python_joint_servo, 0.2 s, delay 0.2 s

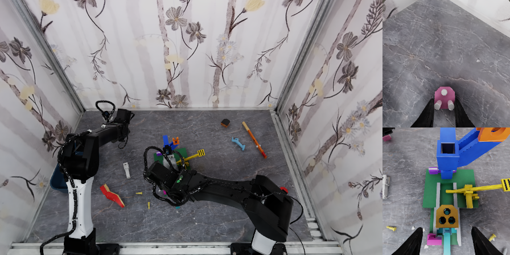R joints 63 96 67 -26 33 39, 271 19 141, 69 15 -70, 22 -98 0, 60. L joints -7 132 93 -19 -33 -42, 551 337 39, 52 49 -70, 69 -72 1, 22. Camera -128 -65 903, 64 0 -77, 0 -100 0
right.servo_j([1.098, 1.682, 1.163, -0.451, 0.578, 0.680])
right.gripper.move(0.060)
left.servo_j([-0.114, 2.305, 1.627, -0.331, -0.572, -0.740])
left.gripper.move(0.022)

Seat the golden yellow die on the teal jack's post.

right.servo_j([1.069, 1.736, 1.134, -0.354, 0.560, 0.653])
left.servo_j([-0.113, 2.305, 1.626, -0.326, -0.572, -0.738])
left.gripper.move(0.000)
